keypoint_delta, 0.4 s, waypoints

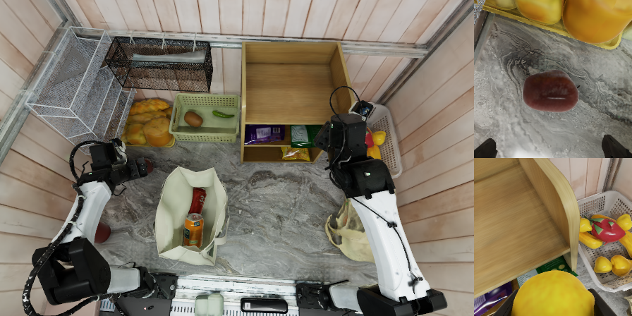R 279 574 352, 26 57 78, 89 16 -42, 57. L -389 807 333, -5 87 50, 97 -8 24, 92. Camera 930, 0 91 42, 100 0 0

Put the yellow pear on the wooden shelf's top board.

R433498597406466493412450571 L500500500504500501496501499
